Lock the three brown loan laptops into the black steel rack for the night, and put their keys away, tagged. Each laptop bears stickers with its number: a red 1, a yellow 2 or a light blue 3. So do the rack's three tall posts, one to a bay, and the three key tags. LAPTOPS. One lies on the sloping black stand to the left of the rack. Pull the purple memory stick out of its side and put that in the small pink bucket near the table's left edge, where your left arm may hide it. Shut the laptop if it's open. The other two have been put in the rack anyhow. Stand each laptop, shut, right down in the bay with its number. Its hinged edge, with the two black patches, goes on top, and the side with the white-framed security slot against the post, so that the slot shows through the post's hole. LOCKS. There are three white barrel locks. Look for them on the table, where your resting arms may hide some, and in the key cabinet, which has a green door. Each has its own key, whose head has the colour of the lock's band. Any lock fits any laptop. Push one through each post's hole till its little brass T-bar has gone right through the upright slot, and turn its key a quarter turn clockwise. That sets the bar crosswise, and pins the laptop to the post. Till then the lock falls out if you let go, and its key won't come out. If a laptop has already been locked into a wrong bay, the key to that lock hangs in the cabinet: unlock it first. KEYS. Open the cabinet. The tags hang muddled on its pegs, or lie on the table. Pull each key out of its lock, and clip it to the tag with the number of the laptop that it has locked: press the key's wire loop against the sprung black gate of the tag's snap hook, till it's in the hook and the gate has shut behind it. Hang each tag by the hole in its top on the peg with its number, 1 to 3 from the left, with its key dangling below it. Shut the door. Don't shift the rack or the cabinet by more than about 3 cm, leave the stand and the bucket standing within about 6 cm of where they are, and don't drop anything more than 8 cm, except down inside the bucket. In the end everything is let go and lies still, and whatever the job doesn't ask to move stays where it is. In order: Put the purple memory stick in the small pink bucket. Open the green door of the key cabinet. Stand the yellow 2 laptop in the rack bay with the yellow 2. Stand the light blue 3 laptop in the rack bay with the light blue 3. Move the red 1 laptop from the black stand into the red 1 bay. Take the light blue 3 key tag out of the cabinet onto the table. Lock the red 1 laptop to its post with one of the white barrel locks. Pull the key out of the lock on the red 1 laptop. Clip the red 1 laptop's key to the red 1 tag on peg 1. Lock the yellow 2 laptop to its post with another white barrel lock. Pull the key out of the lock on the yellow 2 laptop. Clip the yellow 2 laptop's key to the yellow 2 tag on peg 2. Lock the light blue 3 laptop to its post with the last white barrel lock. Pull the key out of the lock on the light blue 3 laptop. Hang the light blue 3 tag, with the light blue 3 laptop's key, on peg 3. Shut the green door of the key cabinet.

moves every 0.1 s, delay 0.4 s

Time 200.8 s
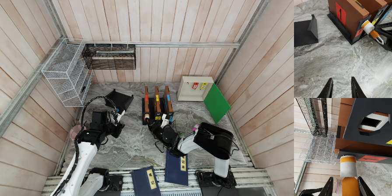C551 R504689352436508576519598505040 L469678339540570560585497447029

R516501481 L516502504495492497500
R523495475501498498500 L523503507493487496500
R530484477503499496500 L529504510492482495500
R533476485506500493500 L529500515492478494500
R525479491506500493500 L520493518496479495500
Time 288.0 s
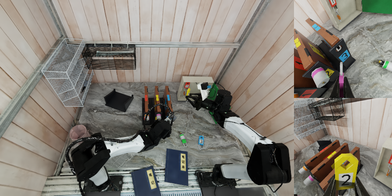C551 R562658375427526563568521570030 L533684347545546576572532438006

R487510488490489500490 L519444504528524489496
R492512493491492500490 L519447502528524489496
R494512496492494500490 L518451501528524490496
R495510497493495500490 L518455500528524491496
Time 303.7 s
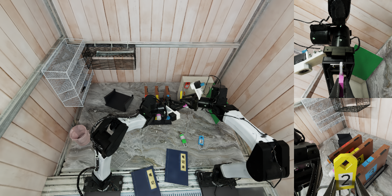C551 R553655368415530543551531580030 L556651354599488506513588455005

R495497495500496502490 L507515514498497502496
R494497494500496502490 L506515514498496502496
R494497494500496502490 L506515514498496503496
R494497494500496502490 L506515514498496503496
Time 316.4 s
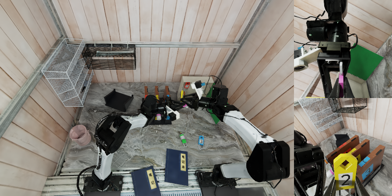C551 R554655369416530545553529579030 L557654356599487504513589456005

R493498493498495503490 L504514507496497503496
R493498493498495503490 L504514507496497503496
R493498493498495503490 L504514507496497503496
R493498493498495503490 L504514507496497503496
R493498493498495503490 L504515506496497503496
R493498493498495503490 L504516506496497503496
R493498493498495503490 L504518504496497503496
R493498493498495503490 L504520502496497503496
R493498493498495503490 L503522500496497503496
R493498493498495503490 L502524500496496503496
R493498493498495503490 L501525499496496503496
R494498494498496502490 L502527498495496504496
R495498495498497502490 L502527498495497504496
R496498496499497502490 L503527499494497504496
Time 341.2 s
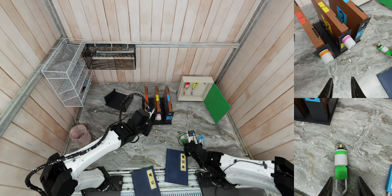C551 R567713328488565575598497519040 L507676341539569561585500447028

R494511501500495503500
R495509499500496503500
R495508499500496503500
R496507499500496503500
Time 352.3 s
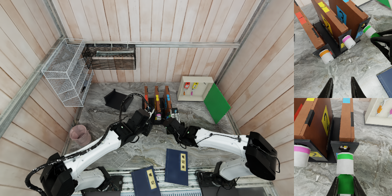C551 R544691350498564576600495507023 L507676341539569561585500447028

R499497502502501502490
R500497502502501502490
R500495502502501502490
R500494502502501503490
R498493502502501503490
R497493502502501503490
R496493503502501503490
R495494503502501503490
R495495503502501503490
R495497503502501502490
R496497503503501502490
R498498504503501503490
R499497504503501503490
R500497504503501503490
R501496504503501503490
R501494505503501503490
R500494505503501503490
R499495506503502503490
R499495507503502503490
R498495508503502503490
R498495508503502503490
R498495508503502503490
R498495508503502503490
R498495508503502503490
R498495508503502503490
R498495508503502503490
R498495508503501503490
R498495508503502503490
R498495506503502503490
R497495504503502503490
R497495502503502503490
R497494501503502503490
R497494499503502503490
R496494498503502503490
R497494500503502503490
R497494502503502502490
R497495502502502502490
R497496502502502502490
R498496503503502502490
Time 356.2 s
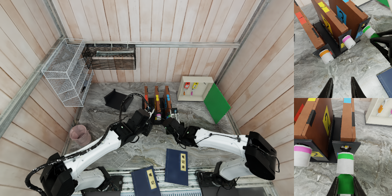C551 R543691350497564576600496507023 L507676341539569561585500447028

R499497503503502502490
R500496503503501502490
R501495503503501502490
R500494502503501502490
R500493502503501502490
R498492503503501502490
R497491503503501502490
R496492503503501502490
R495492503503501502490
R495494503503501502490
R495496504503501502490
R497496504503501502490
R498497504503501502490
R499496504503501502490
R500496505503501502490
R500494505503501502490
R500493505503501502490
R500493506503501502490
R499493506503501502490
R498494507503501502490
R497494508503501503490
R497494508503501503490
R497494508503501503490
R497494508503501503490
R497494508503501503490
R497494508503501503490
R497494508503501503490
R497494508503501503490
R497494508503502503490
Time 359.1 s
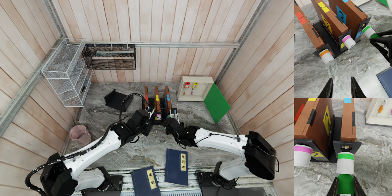C551 R543691350498565576600495507023 L507676341539569561585500447028

R497494507503502503490
R498494506503502503490
R498495503503502503490
R498495501503502503490
R499496498503502503490
R499496495503501503490
R500497494503502503490
R501497492503502502490
R503498490502502502490
R505499490
R506500490
R507501490
R507501491
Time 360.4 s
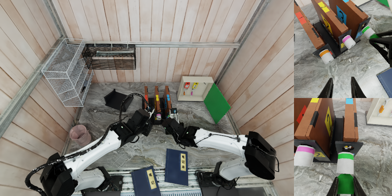C551 R542691349497564577600497507023 L507676341539569561585500447028

R507501492
R507500492
R507500492
R507500494
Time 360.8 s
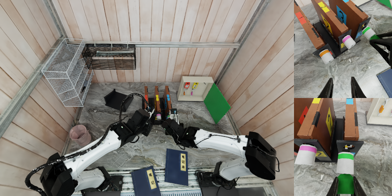C551 R542691349496564577600498506023 L507676341539569561585500447028

R506500497
R505501499
R503502499
R502501499
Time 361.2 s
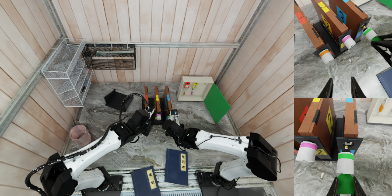C551 R542690347495563577600499506023 L507676341539569561585500447028

hold
hold
hold
hold
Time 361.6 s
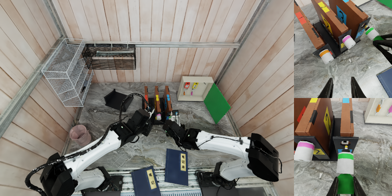C551 R543690347497563578600498505023 L507676341539569561585500447028

R499500501
R499500502
R499500503
R498500504
R498499506
R497499507
R496499507
R496499508
R495498510
R494498511
R492498511
R491497511
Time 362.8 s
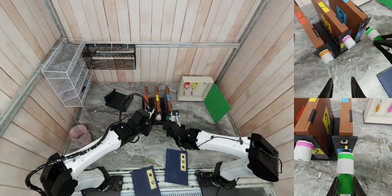C551 R544691347498563578600498505023 L507676341539569561585500447028

R489497512
R489496512
R488496511501498502490
R488496512501498503490
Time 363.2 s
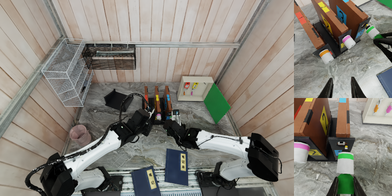C551 R545691348499563577600496504023 L507676341539569561585500447028

R488496512501498503490
R488495512501498503490
R488495512501498503490
R488495511501499504490
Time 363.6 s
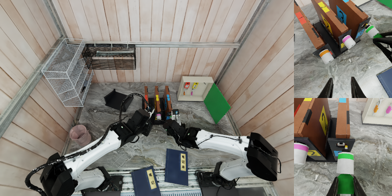C551 R545691348500563577600495504023 L507676341539569561585500447028

R488495512501499504490
R489494511501499504490
R489493511502499505490
R490492511502500505490
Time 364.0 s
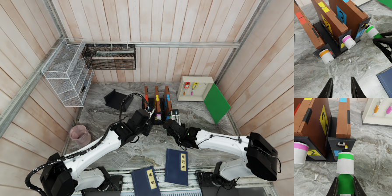C551 R545691348500564577600494505023 L507676341539569561585500447028

R490492511502500505490
R490492509502500505490
R490491507502500505490
R489491504502500505490
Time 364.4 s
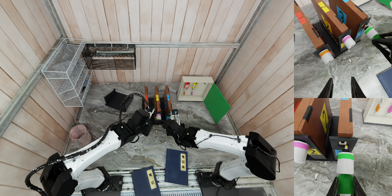C551 R544692348500564576600494506023 L507676341539569561585500447028

R489491502502500505490
R489491500502500505490
R490490500502500504490
R491491504502500504490
R492492508502500503490
R494494508502500503490
R493496507
R495499505
R497500505
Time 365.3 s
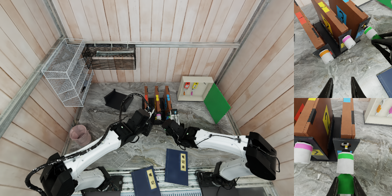C551 R543691349498564577600496506023 L507676341539569561585500447028

R498500504
R500500503
R499499502
R499498502
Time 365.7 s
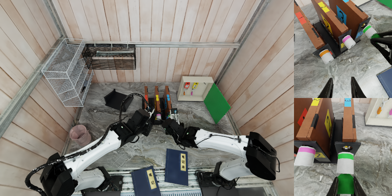C551 R542689349497563578600498505023 L507676341539569561585500447028

R497498502
R496497502
R494497502
R493498503
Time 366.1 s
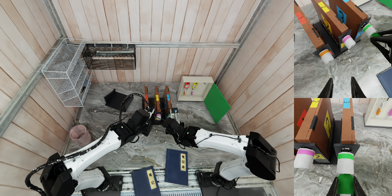C551 R543689350498562578600497505023 L507676341539569561585500447028

R493499503
R493501503
R494501503
R496501503
R497500504
R498500504
R498499503
R498498503
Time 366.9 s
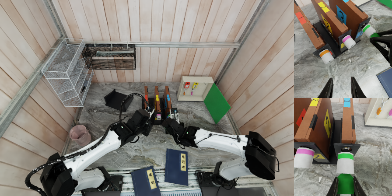C551 R542690350498563578600497505023 L507676341539569561585500447028

R497497503
R496498504
R496498504
R495498505
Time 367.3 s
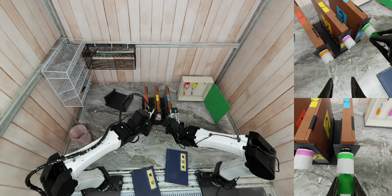C551 R543690351498563578600497505023 L507676341539569561585500447028

R494498505
R494498504
R493498504
R493498504
R493498504
R494498503
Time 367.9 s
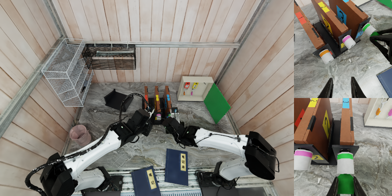C551 R543690351498563578600497505023 L507676341539569561585500447028

R495498502
R496498501
R496498501
R497498501
R498498501
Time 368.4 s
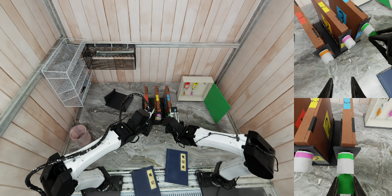C551 R542690352498563578600497505023 L507676341539569561585500447028

R498499501
R498499501
R498499500
R498499500
R498499500
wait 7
R501500502
R502500504500499500490
R502501505499497500490
R502501505499496500490
R501501505
R501501504
R501501504
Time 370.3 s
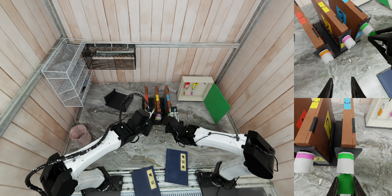C551 R542690352497563577600497506023 L507676341539569561585500447028

R501501504501499503490
R500501504500499508490
R500501504500499514490
R499501504501499519490
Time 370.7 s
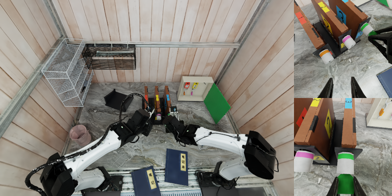C551 R542690352496564577600496508023 L507676341539569561585500447028

R499501505501500523490
R498500505501501525490
R498500505500501526490
R497499505500501526490
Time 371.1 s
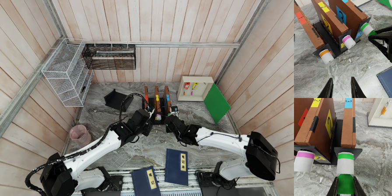C551 R542690352490564576599503510023 L507676341539569561585500447028

R497499504500501526490
R498499504500501527490
R498499503500501527490
R498499503500501527490
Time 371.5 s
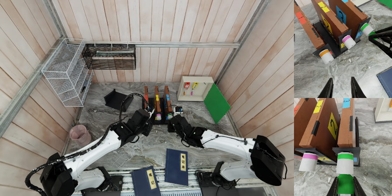C551 R542690352477562575596524510023 L507676341539569561585500447028

R498499502500501526490
R498499501500501526490
R498499501500501526490
R498498500499501526490
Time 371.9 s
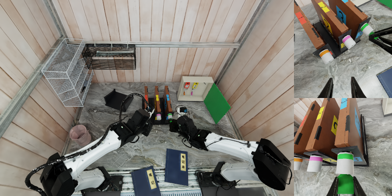C551 R542690352463555575588546509023 L507676341539569561585500447028

R499498500499501525490
R499498500499500525490
R499498500499500525490
R499498500499500525490
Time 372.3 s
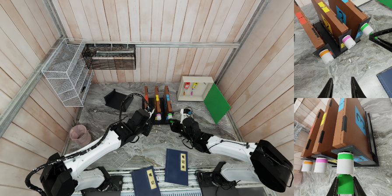C551 R541690352452546575575565508023 L507676341539569561585500447028

R499498500499500525490
R499498500499500525490
R499498500499500525490
R500498500498500522490
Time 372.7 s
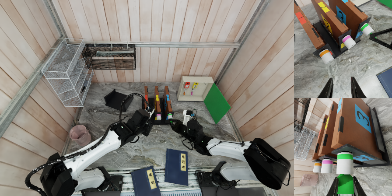C551 R541690352443534575559581507023 L507676341539569561585500447028

R500498500498500518490
R500498500497500512490
R500499500498500507490
R501499500498500504490
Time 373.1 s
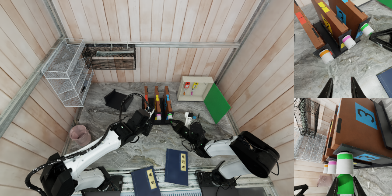C551 R540690352437520575539592508023 L507676341539569561585500447028

hold
hold
hold
R501500501500500501517
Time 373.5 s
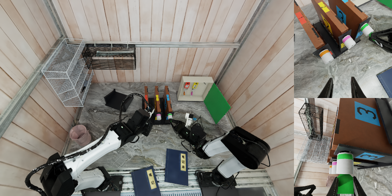C551 R540690352436516575530595506023 L507676341539569561585500447028

R501500500500500501517
R501500500500500501516
R502507498
R503509498497500499500
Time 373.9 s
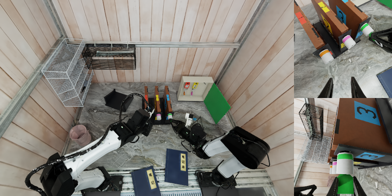C551 R540690352436516575530595506024 L507676341539569561585500447028

R503508498497500499500
R506506494497500499500 L503501500500498499500
R509505490 L507501501499497499500
R516504481497500498506 L517504502496493496500
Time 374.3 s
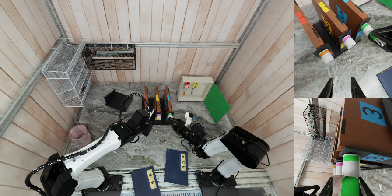C551 R540688353435513575528596508040 L507676341539569561585500447028

R521501475497500498506 L525504505493489494500
R526504472494498494500 L535502507492484491500
R528511473490497489500 L538499509491480489500
R527523477484496483500 L539501508489478488500
